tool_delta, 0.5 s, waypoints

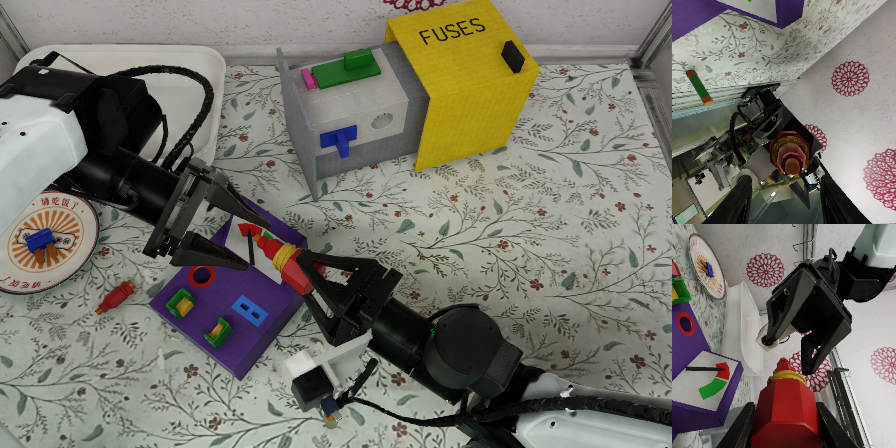R -29 507 221, -83 -3 56, 13 -98 14, 38. L -95 491 254, 86 43 -27, 49 -54 68, 46. Camera 708, 0 87 49, 100 0 0

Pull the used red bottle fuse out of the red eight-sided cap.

R500500500500500500462 L502505525500496502489
